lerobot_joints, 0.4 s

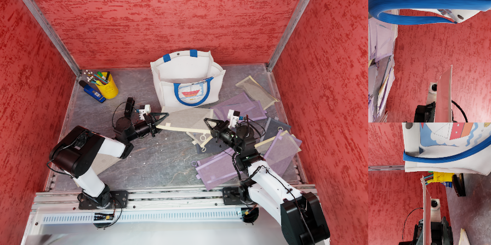R joints 19 52 13 33 -26 87, 274 -141 204, 72 69 -12, -7 -10 -99, 2. L joints -28 101 27 74 36 -98, 312 29 172, 44 -90 -1, 13 6 99, 35. Camera -115 -40 934, 47 -1 -88, -3 -100 -1
{"right_j1.pos": 18.6, "right_j2.pos": 52.0, "right_j3.pos": 12.7, "right_j4.pos": 32.6, "right_j5.pos": -25.9, "right_j6.pos": 86.6, "right_grip.pos": 2, "left_j1.pos": -27.5, "left_j2.pos": 100.8, "left_j3.pos": 26.8, "left_j4.pos": 74.3, "left_j5.pos": 36.2, "left_j6.pos": -98.3, "left_grip.pos": 37}

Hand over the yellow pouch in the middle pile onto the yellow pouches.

{"right_j1.pos": 18.8, "right_j2.pos": 51.8, "right_j3.pos": 12.6, "right_j4.pos": 34.5, "right_j5.pos": -23.9, "right_j6.pos": 87.3, "right_grip.pos": 0, "left_j1.pos": -28.1, "left_j2.pos": 98.7, "left_j3.pos": 28.0, "left_j4.pos": 75.6, "left_j5.pos": 36.1, "left_j6.pos": -96.7, "left_grip.pos": 0}
